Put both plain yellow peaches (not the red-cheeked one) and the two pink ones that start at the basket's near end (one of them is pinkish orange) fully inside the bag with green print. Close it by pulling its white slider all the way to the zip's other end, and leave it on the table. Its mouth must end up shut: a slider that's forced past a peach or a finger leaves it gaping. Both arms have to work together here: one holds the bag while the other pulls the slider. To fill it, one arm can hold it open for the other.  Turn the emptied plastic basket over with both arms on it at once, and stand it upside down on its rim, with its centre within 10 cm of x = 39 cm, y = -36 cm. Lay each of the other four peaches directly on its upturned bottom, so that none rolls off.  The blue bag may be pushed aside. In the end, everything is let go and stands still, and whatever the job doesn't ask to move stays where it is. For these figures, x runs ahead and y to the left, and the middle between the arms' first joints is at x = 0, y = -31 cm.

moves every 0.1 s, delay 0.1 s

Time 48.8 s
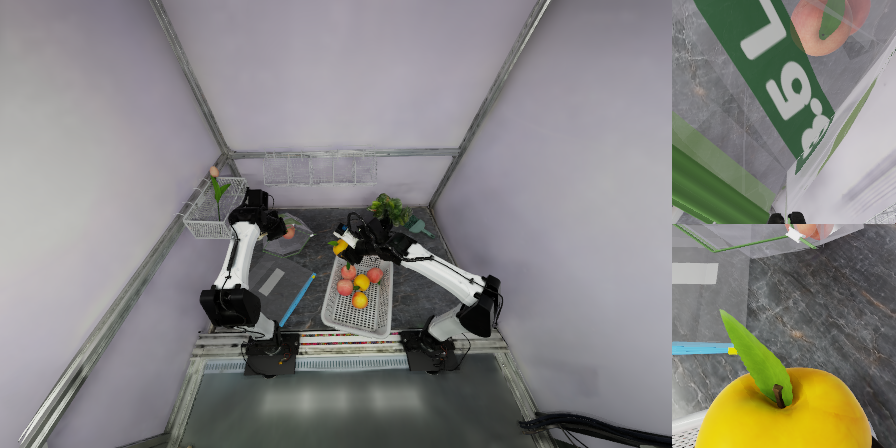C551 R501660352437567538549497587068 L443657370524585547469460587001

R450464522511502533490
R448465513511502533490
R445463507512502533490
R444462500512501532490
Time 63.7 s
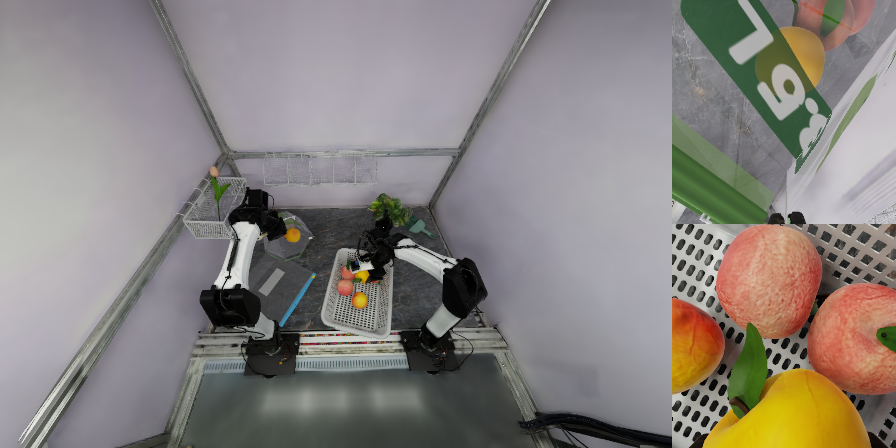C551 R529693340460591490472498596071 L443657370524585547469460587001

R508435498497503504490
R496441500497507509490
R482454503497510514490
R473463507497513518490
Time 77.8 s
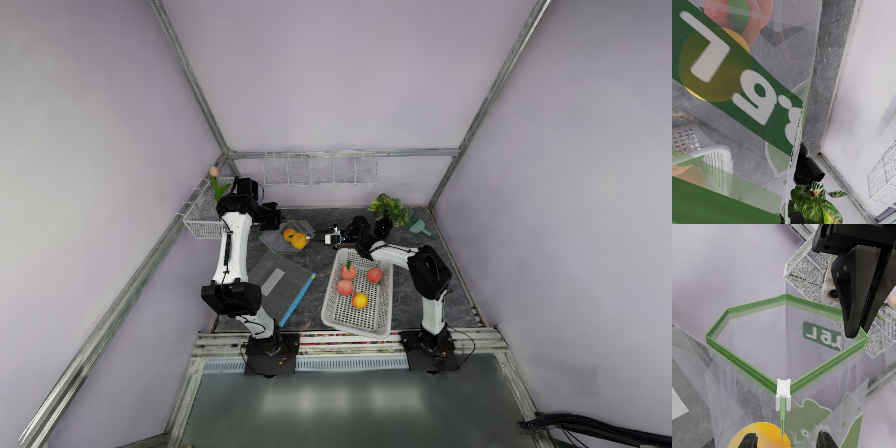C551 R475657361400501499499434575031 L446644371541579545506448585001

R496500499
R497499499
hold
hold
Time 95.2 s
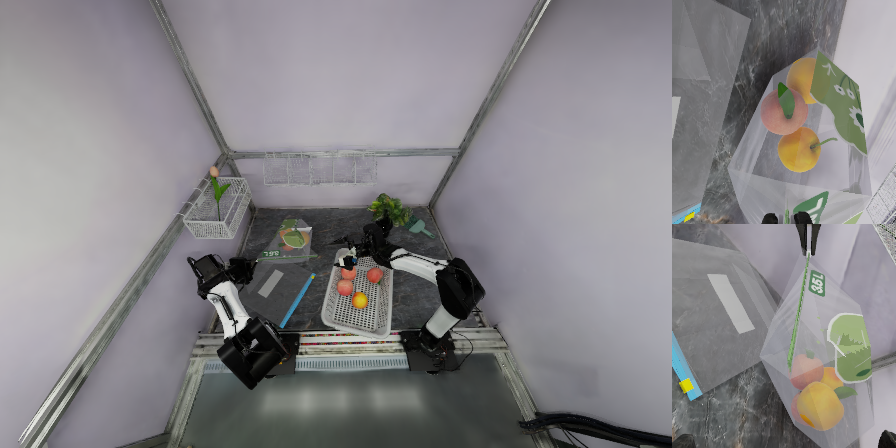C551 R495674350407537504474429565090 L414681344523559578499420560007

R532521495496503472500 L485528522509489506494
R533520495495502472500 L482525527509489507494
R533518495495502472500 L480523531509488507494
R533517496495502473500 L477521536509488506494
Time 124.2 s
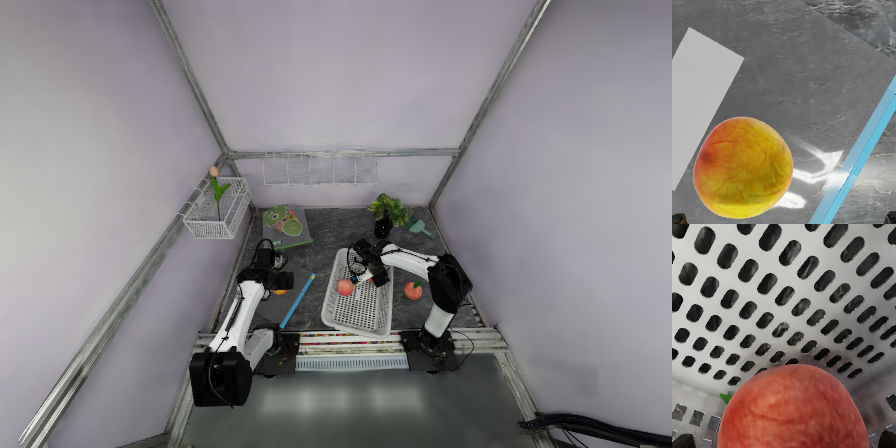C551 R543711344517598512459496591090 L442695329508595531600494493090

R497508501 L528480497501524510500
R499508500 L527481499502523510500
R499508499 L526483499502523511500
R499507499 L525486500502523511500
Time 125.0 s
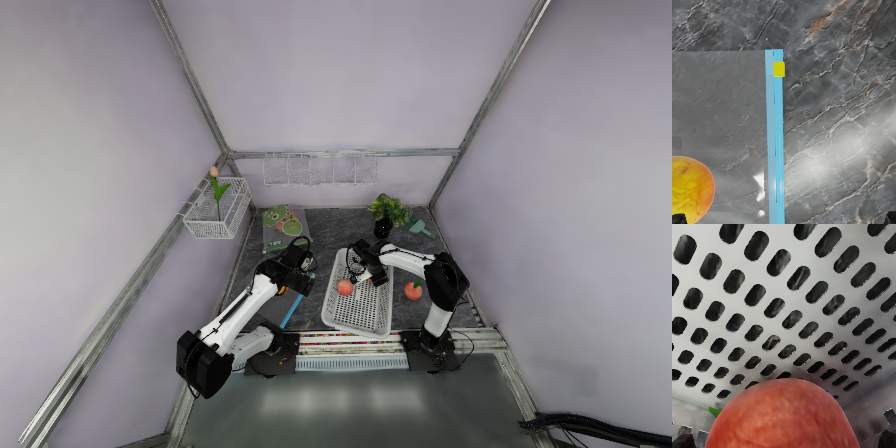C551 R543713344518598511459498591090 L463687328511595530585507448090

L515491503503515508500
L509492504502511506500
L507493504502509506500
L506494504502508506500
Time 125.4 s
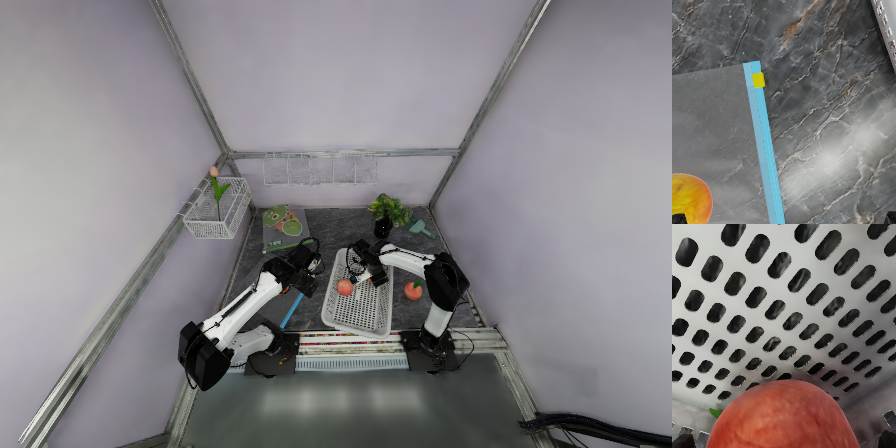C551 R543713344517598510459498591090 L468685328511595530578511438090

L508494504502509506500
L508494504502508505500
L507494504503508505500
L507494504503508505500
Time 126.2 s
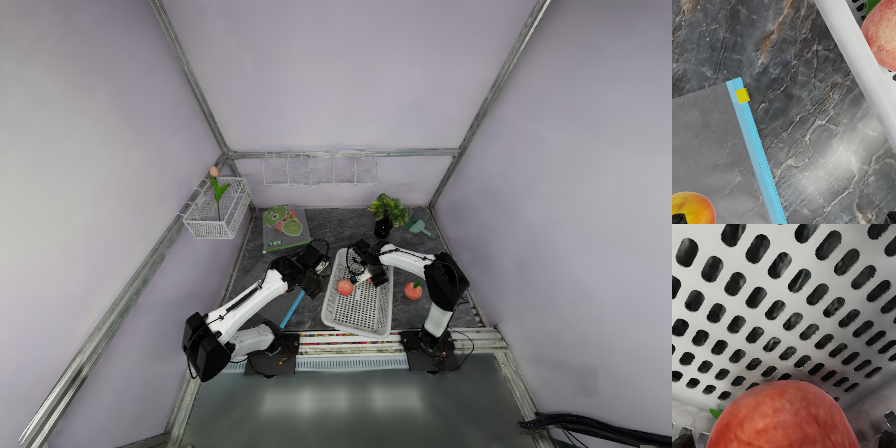C551 R543713344517598510459498591090 L473685327511595530568515429090

L499495505502502503500
L499495505502502503500
L499495505502501503500
L499496504
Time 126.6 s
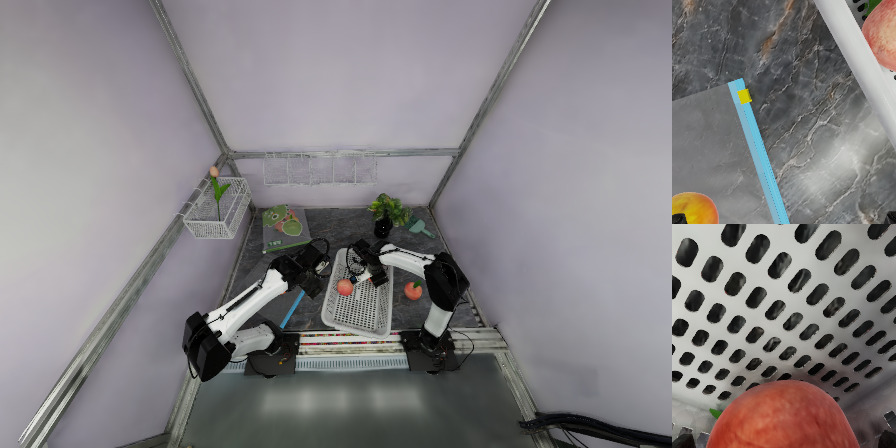C551 R543713344517598510459498591090 L473684328510595531568516428090

L499499502
hold
hold
hold
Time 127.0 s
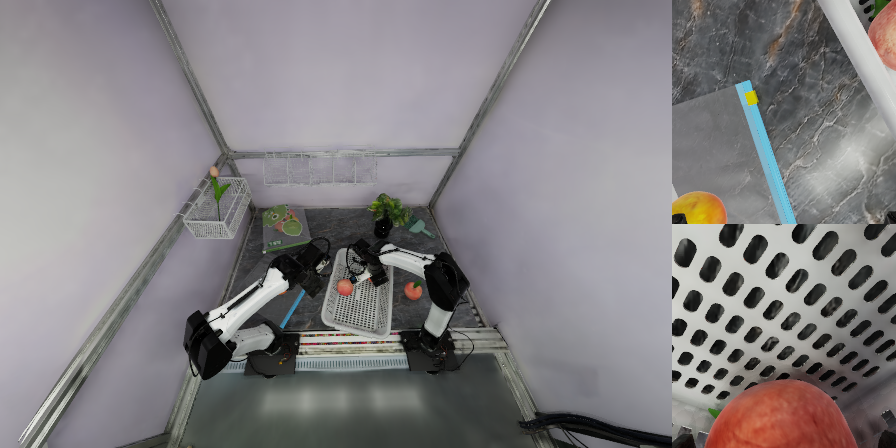C551 R543713344517598510459498591090 L473684328508595531567518428090

hold
hold
R500500500500500499462
R500500500500500499462
R501500499500500499480
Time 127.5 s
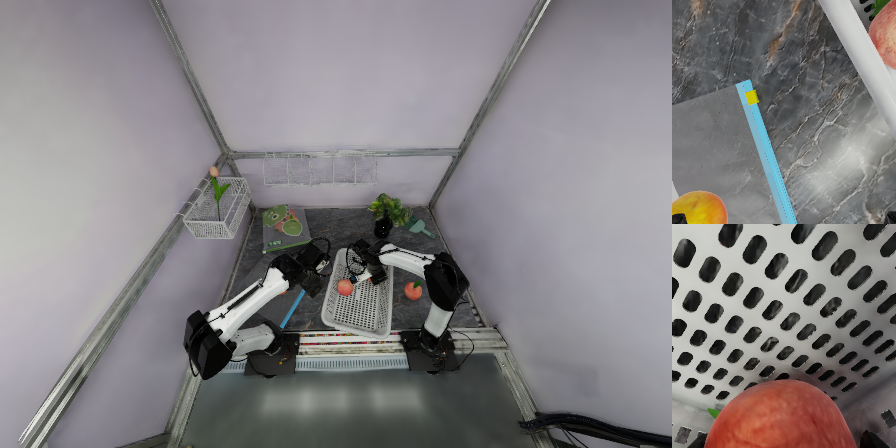C551 R542713344517598510459498591065 L473684328508595531567518428090

R501500499500500500488
R501500499500500500488
R501500499500500500488
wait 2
R500485498
R499470497
R497456498
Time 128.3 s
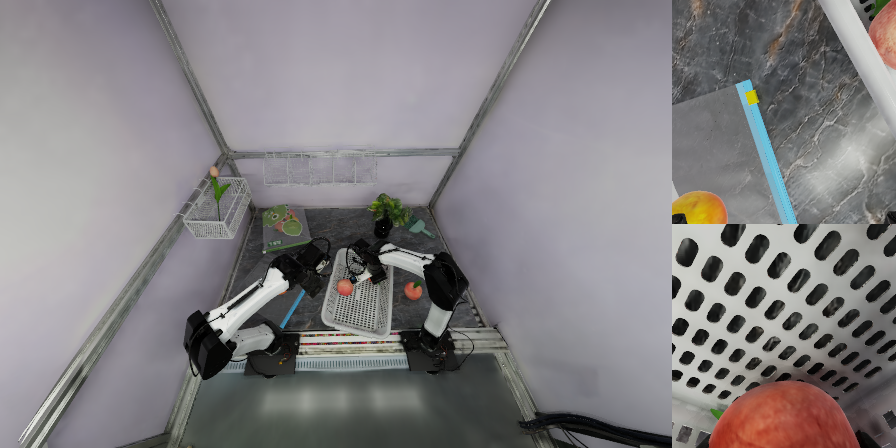C551 R543712344519598509459500591065 L473684328508595531567518428090

R497461500
R499459497
R501459493
R500452493
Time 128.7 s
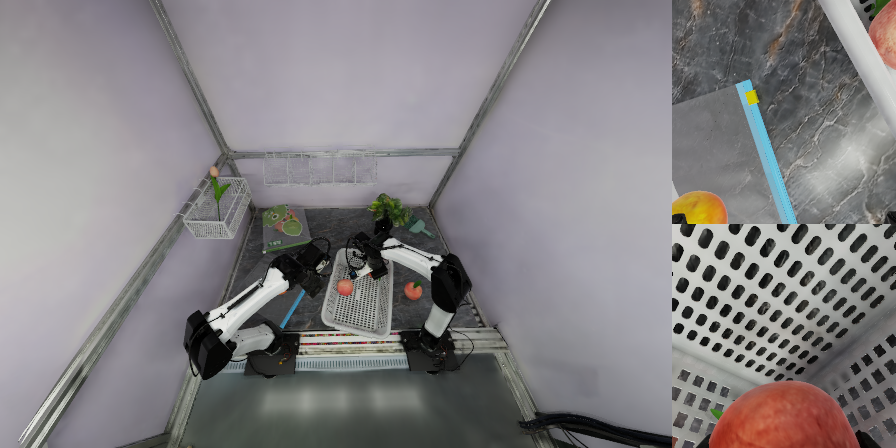C551 R541701345518598510458499591065 L473684328508595531567518428090

R500462495
R505461494502501500490
R510459493503502501490
R510453495504503502490
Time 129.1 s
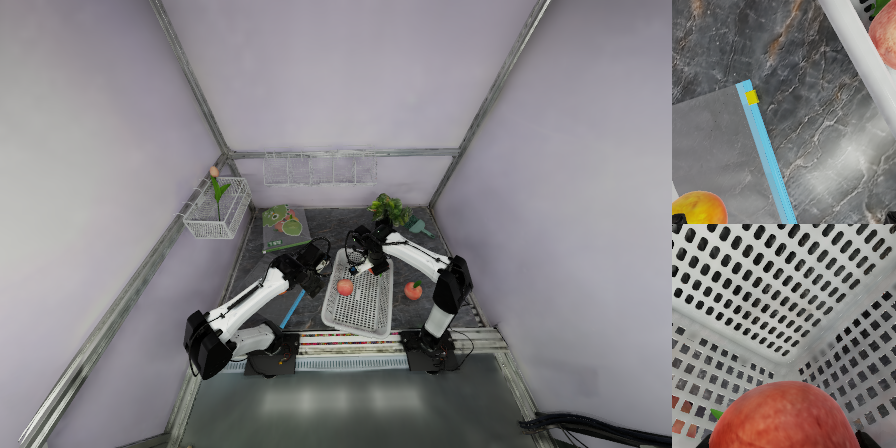C551 R541690344517598510458498591065 L473684328508595531567518428090

R522458499505505502490 L512498500500508502500
R534468501503507501490 L523497499501516504500
R546484502501509499490 L531497499502522506500
R549492505500509498490 L531498499503524507500
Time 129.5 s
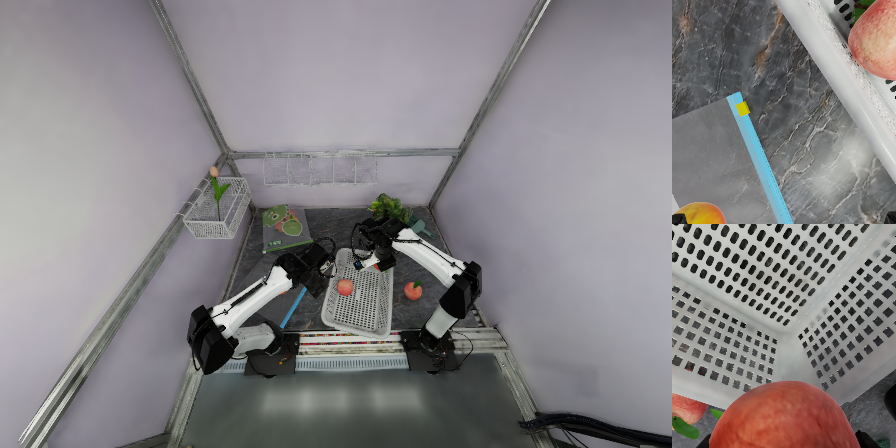C551 R546680345514598512462494592065 L478683328510595530559519422090

R547499504498507497490 L529499501504524508500
R544500504497505497490 L530499502504524508500
R544502504498505497490 L530501502504525508500
R545504504499505498490 L531502502504525508500
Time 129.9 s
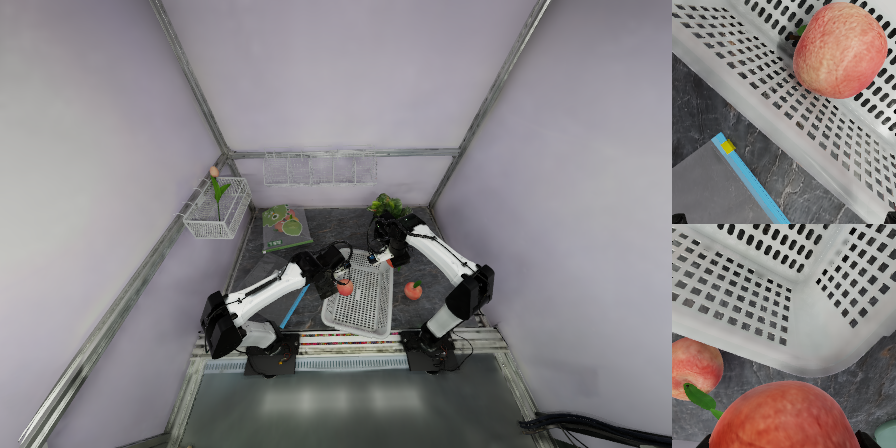C551 R561680347517598508473497596065 L490683327511595529536523410090

R544506504500505499490 L530504502504525508500
R543508507502505500490 L531504502505526508500
R540512509503505500490 L531505502505526507500
R538515510504505500490 L531505502504526507500
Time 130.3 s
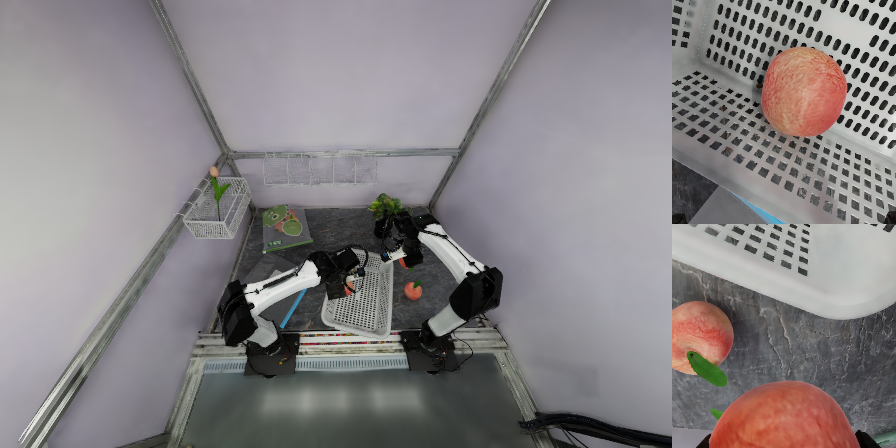C551 R577684348520598502483502598065 L502684326512595528506527404090

R535519511505505500490 L521503503503518505500
R534521512505505500490 L510502503503511504500
R533522512505505500490 L501501502502505502500
R533523513506505500490 L498500502502502502500
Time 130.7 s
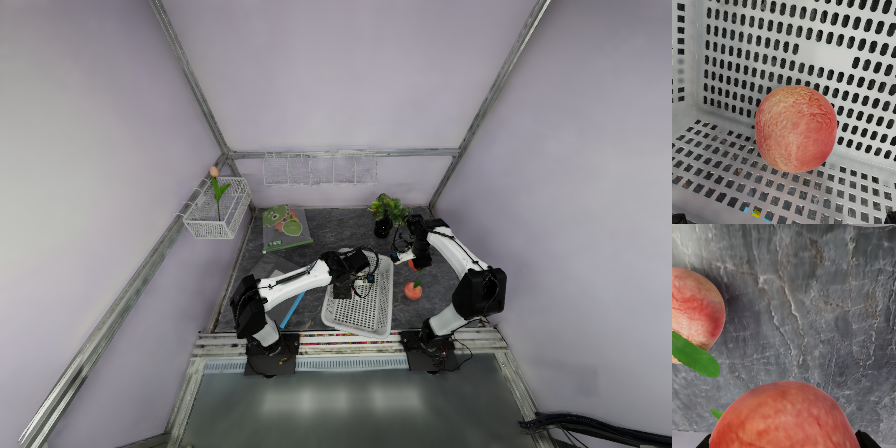C551 R587690349520598499490503599065 L508685326513595528491529405090

R532526513505505500490 L499500502
R531529513505504500490 L499500502
R520521513504502500490
R515524512503501500490
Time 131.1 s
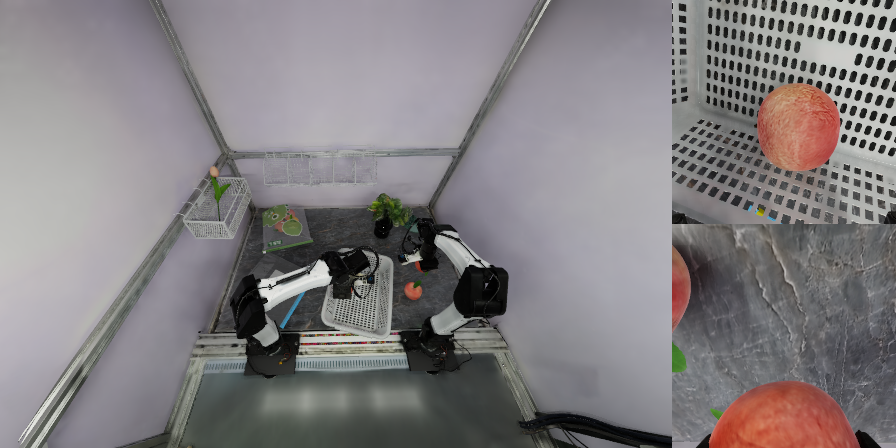C551 R598698350520598500497501600065 L508685327512595529490530405090

R510525511503500500490
R511527507
R508520506
R505516507503501500490
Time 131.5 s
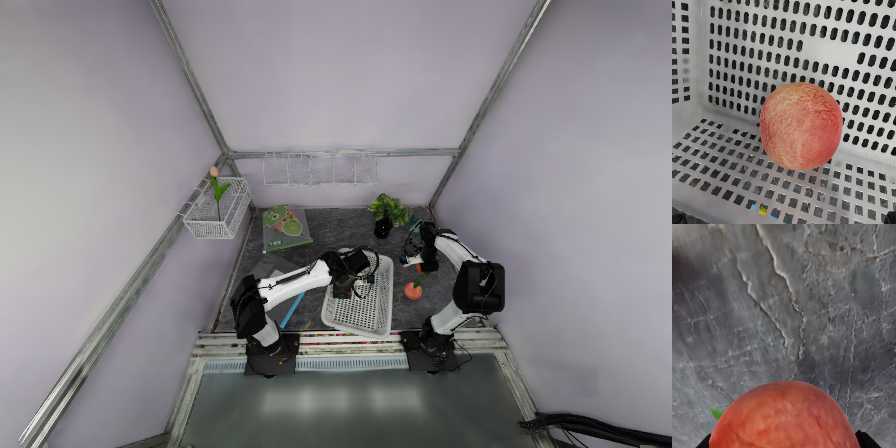C551 R601706351520598500498501600065 L508685327512595529489530405090

R503515507503500500490
R503517505
R503516503
R503514504
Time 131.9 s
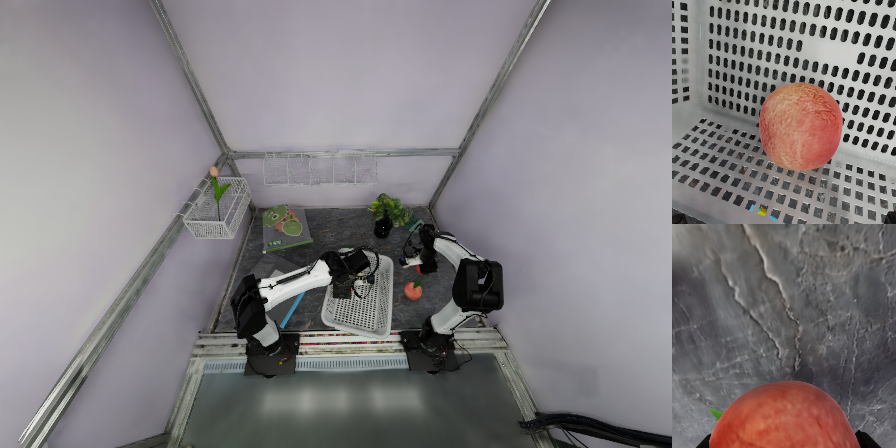C551 R602710352521598501498499600065 L508685327512595529489530405090

R503513503
R503513503
R503513502
R502510502
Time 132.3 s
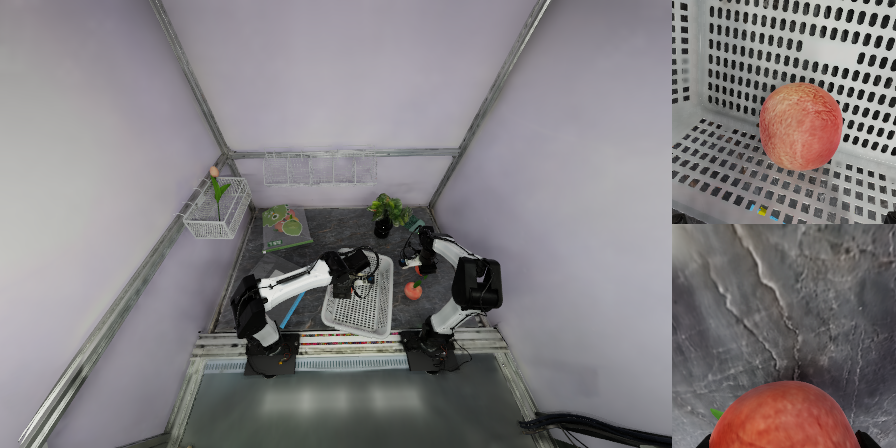C551 R602712353521598501498499600065 L508685327512595529489530405090

R502507502
R501505502
R501505501
R501505501
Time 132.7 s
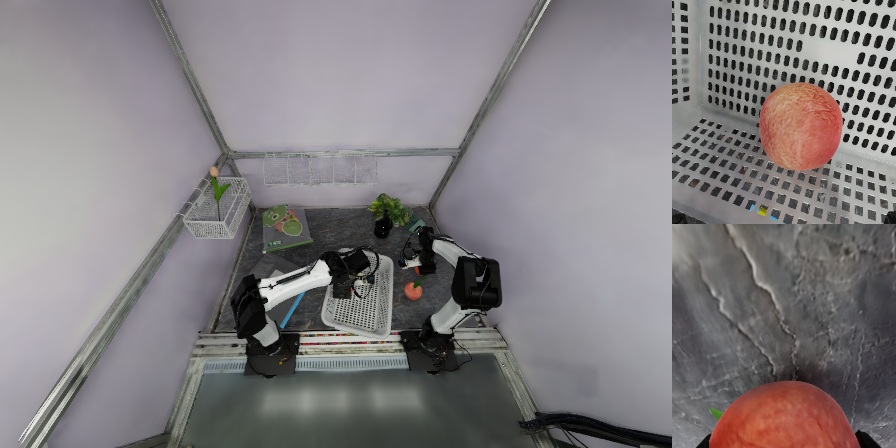C551 R602713353521598502498498600065 L508685327512595529489530405090

R501505500
R501504500
R501503500
hold
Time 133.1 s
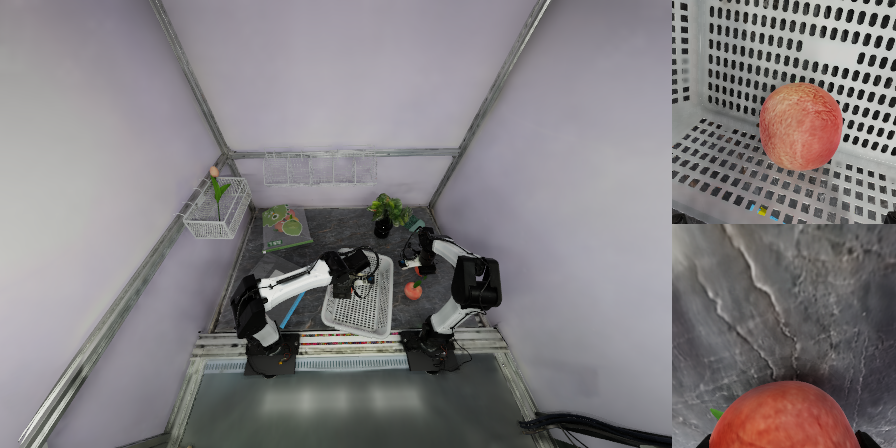C551 R603714353520598502498498600065 L508685327512595529489530405090

hold
hold
hold
hold
R500500500500501500527 L500513503
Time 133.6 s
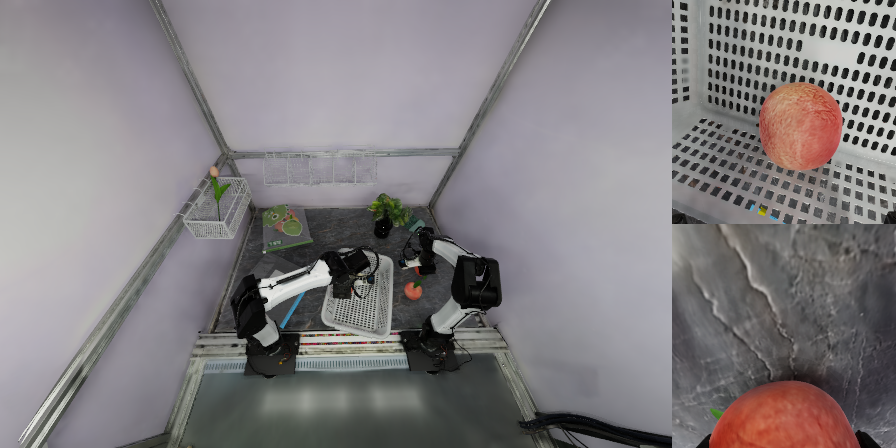C551 R603714353520598502498498600065 L508685327512595529489530405090

R500500499500501500527 L501526506
R500500500500501500518 L502539508
L502546509
R499485499 L503544511
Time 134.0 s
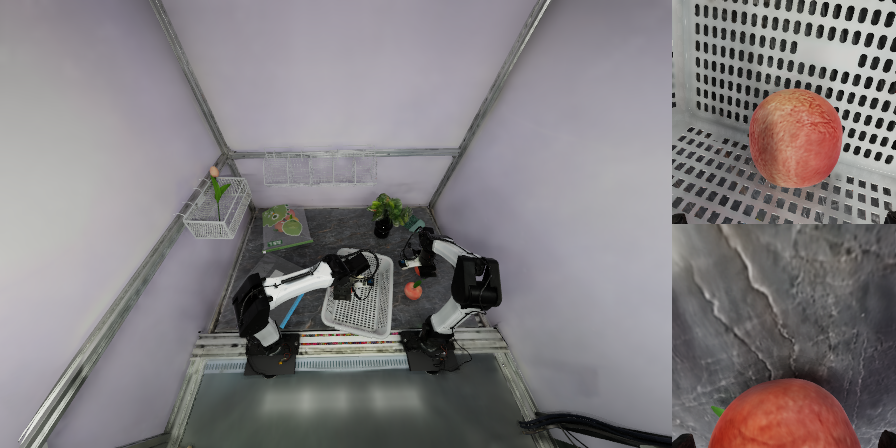C551 R603714353520598502498498600090 L508692327511595528488530405090

R497469499 L504539512501500497500
R497466500 L504528510502500497500
R497456502 L505527509501500497500
R496454499 L504527508501500497500
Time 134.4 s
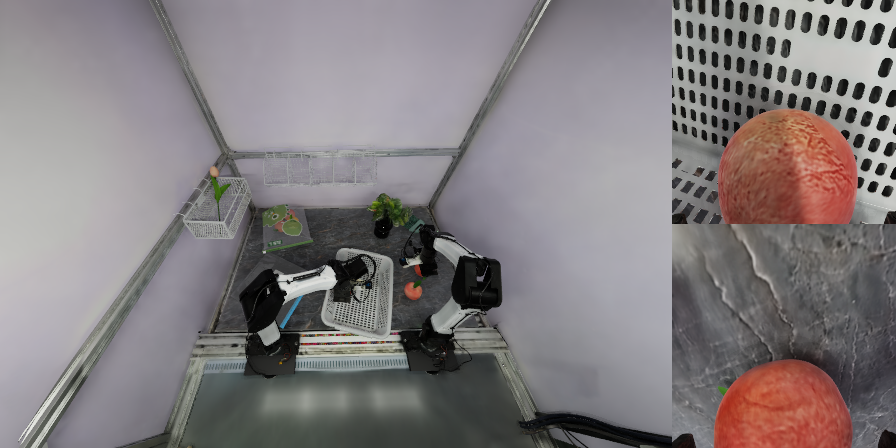C551 R603708354520598501499499600090 L509704330510595529488530405090

R496455497 L502529507
R497459495 L499522505
R497465494 L500512504
R497470493 L500506503
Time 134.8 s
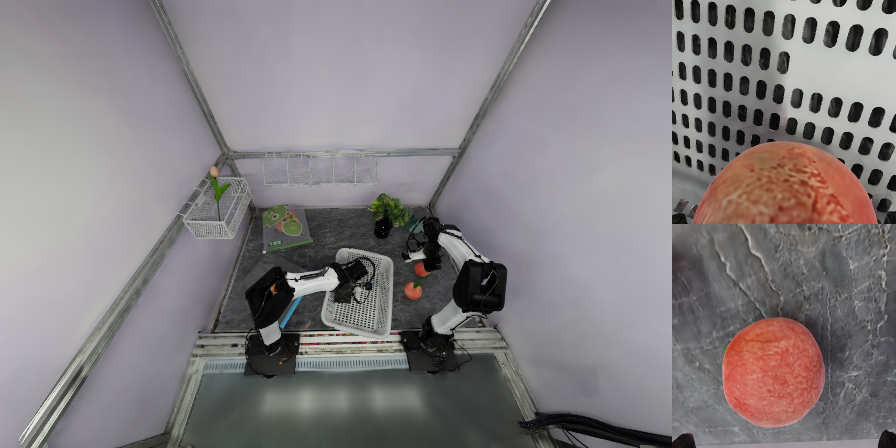C551 R603699355520598502499498600090 L509710331511595529488530406090

R498473495 L498505501
R498475496 L496505500
R498476497 L495506500
R498477498 L496505500
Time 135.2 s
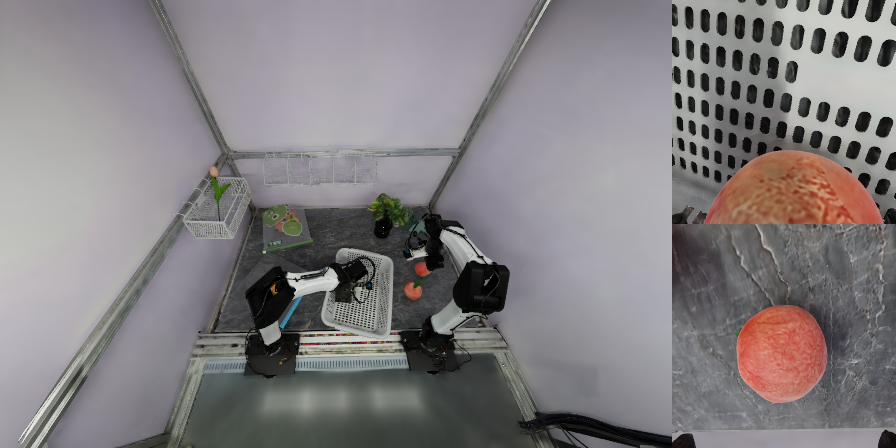C551 R602694354519598500500500600090 L510711332512595530488531406090

R498477498 L498502500
R498477499
R498480499
R498483499503500499500
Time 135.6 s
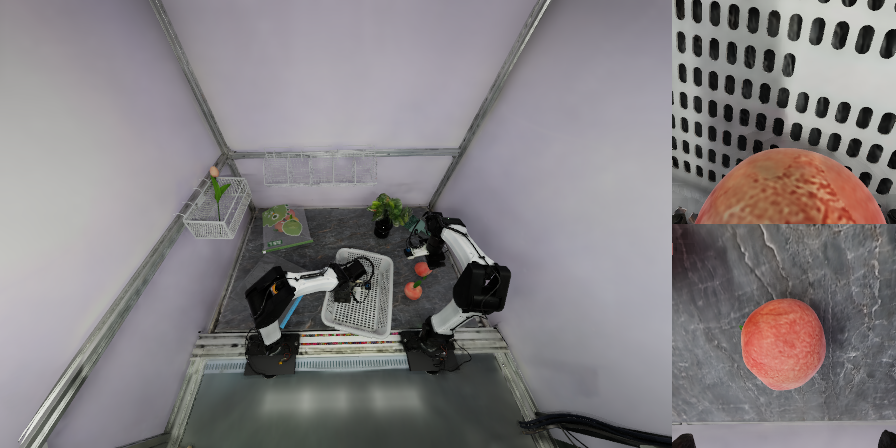C551 R602691354519598500500500600090 L509711332512595529488530405090

R498486498
R498486499503500499500
R498486500503500499500
R499486500503500499500
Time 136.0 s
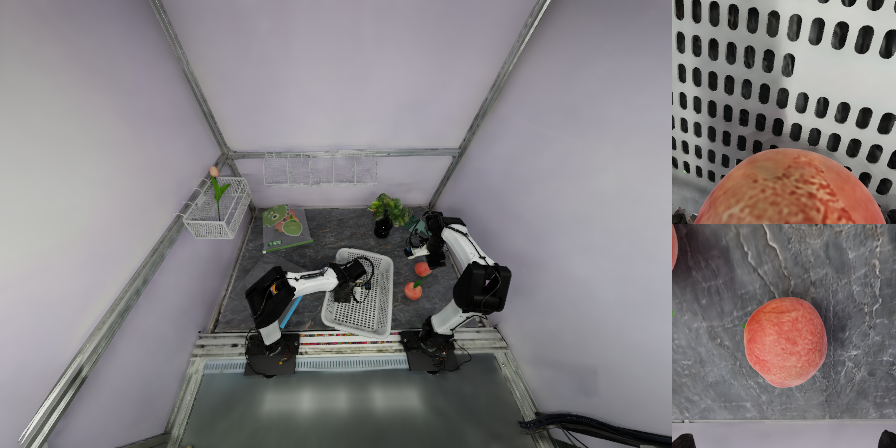C551 R602691353519598499500501600090 L509712332512595529489530405090

R499488500503500499500
R499493500
R500498500
hold
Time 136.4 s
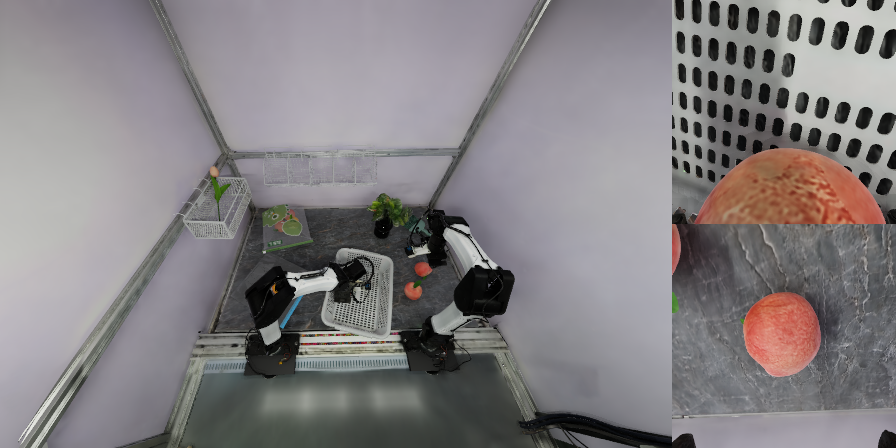C551 R602687353519598502500498600090 L509712332512595529489530405090

hold
hold
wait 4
L500500500500500500462
L500500500500500500462
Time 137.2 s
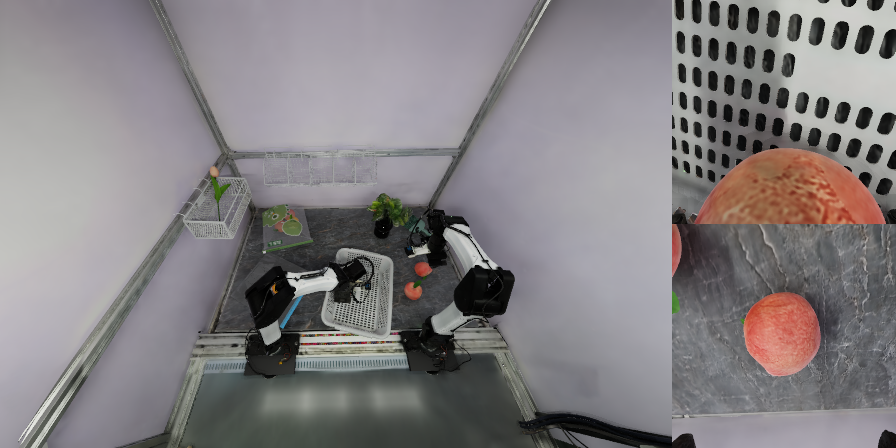C551 R602687353519598502500498600090 L509712332512595529489530405081

L500500500500500500479
L500500500500500500486
L500500500500500500486
L500500500500500500486
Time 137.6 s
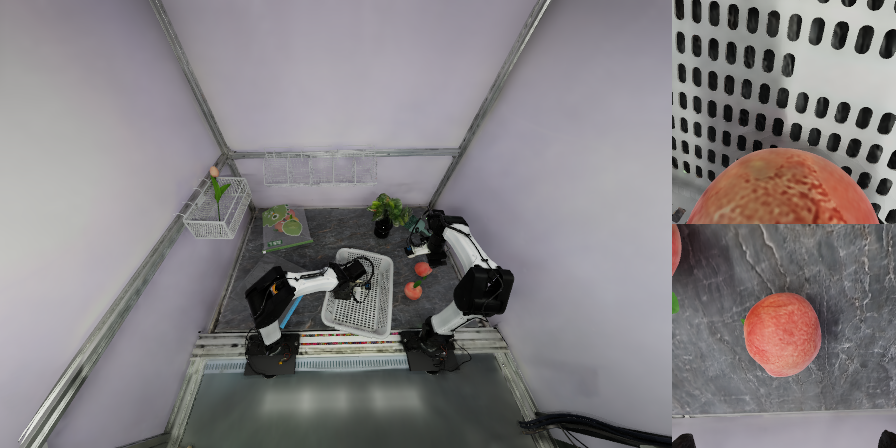C551 R602687353519598502500498600090 L509712332512595529489530405066

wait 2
L498478496
L497457493
L497436492
L499423491
L494424489
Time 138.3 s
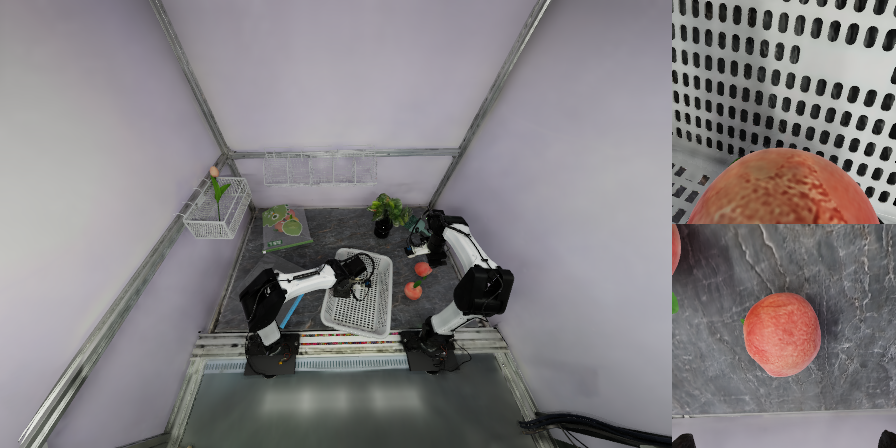C551 R602687353519598502500498600090 L508700331512595529488530405066

L488430485
L473448486498496503490
L463461489498494503490
L454478492498493503490
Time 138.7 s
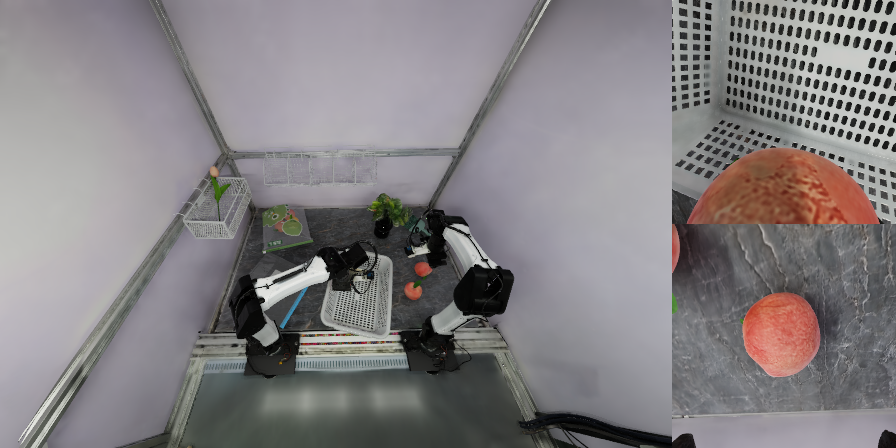C551 R602687353519598502500498600090 L506680329514594530489532406066

L452487497499492502490
L453495500500493501490
L455500499499494501490
L459500501500495501490
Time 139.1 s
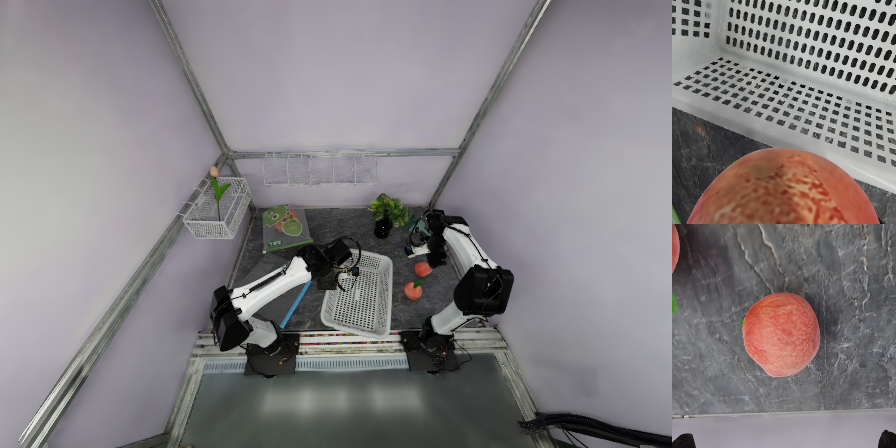C551 R602687353519598502500498600090 L491676329509595530498531405066

L460500501500496500490
L461500501500496500490
L461499501500496499490
L462499501500497499490
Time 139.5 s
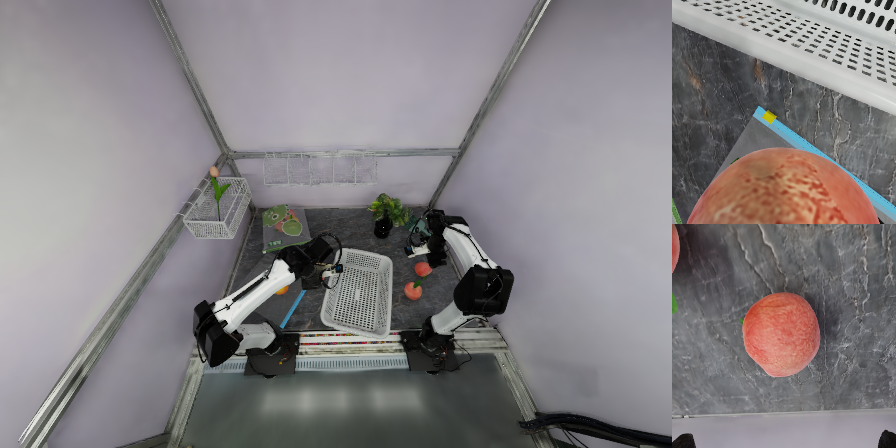C551 R602687353519598502500498600090 L476677330506595531506530405066

L462501501500497499490
L462503501500498500490
L463504501500498500490
L464506501500499499490
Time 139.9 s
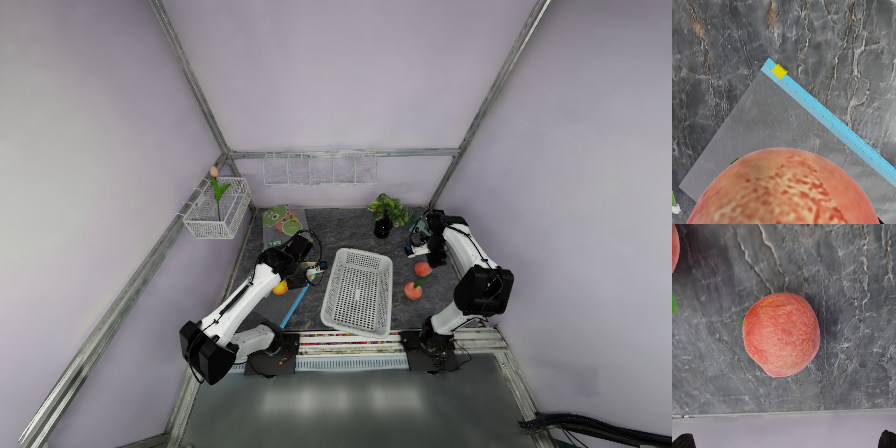C551 R602687353519598502500498600090 L462677331503595531515531406066

L465507501500499499490
L466509502500499499490
L468510505501500498490
L469512506502500498490
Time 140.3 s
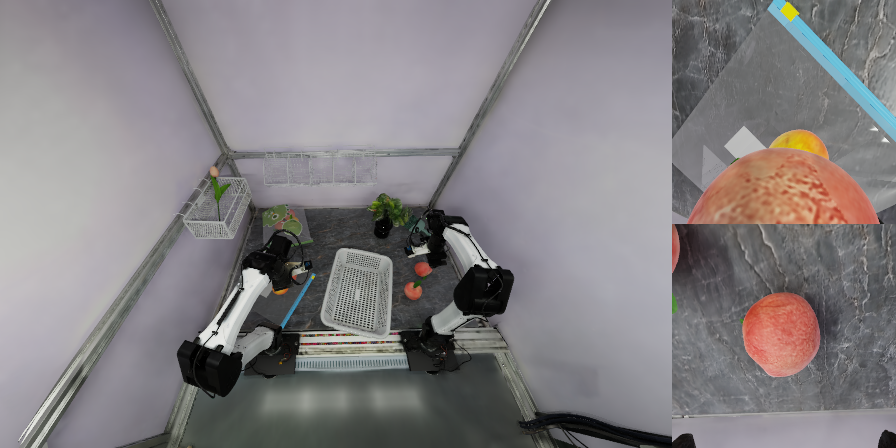C551 R602687353519598502500498600090 L447681331500596529522528407066

L470513507503500498490
L471514508503500498490
L471515510504500498490
L471516511504500499490
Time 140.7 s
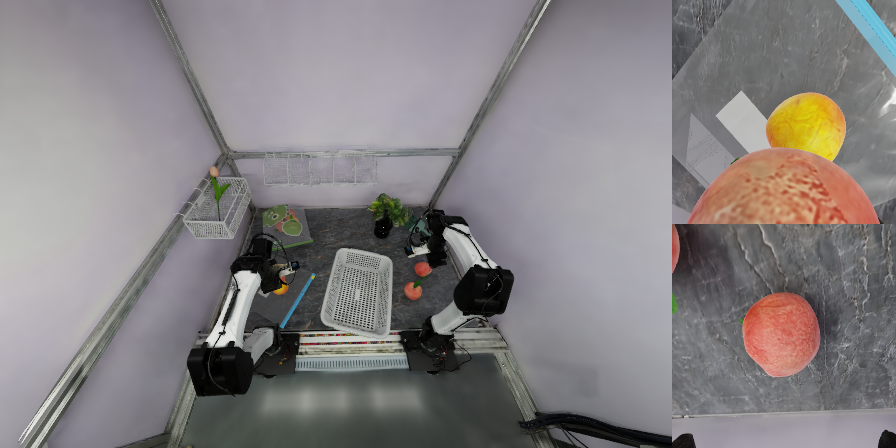C551 R602687353519598502500498600090 L433687331499596528530527409066

L471519511504500499490
L471520512503500499490
L470520512503500499490
L470520513504500499490
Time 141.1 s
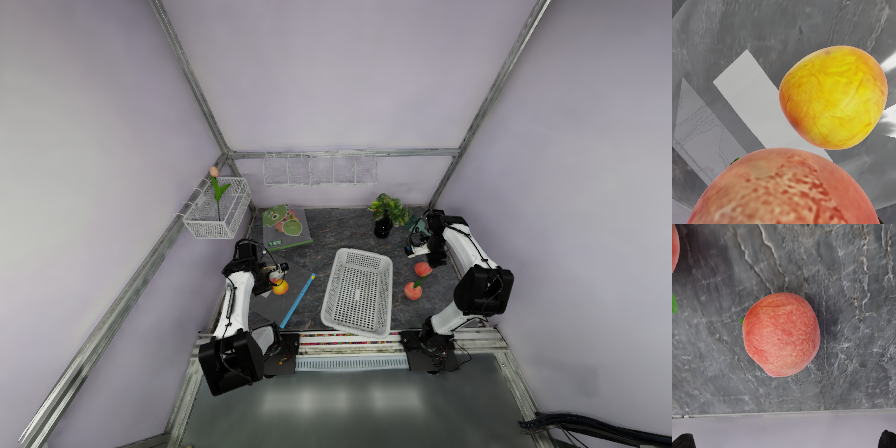C551 R602687353519598502500498600090 L423693331497596528535527410066

L470522513504500499490
L481515512504501500490
L488517513504502500490
L492518513504502500490
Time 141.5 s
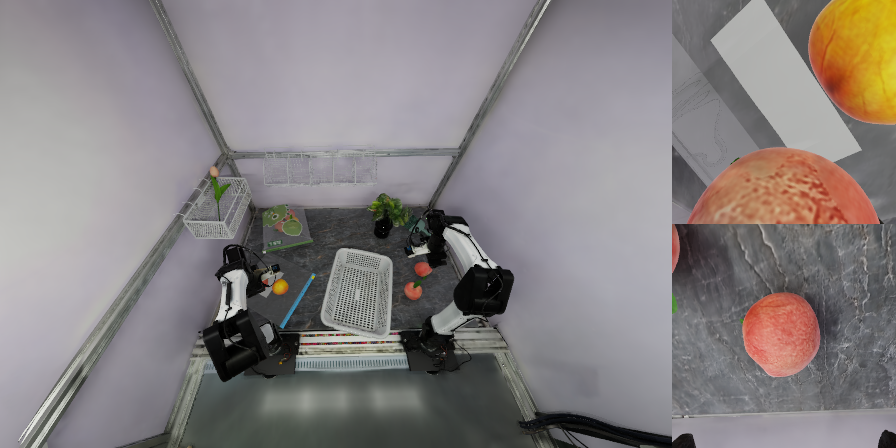C551 R602687353519598502500498600090 L414700333496596528538527412066

L492521511503501499490
L494515510503501499490
L497511511504501499490
L499510511504502500490
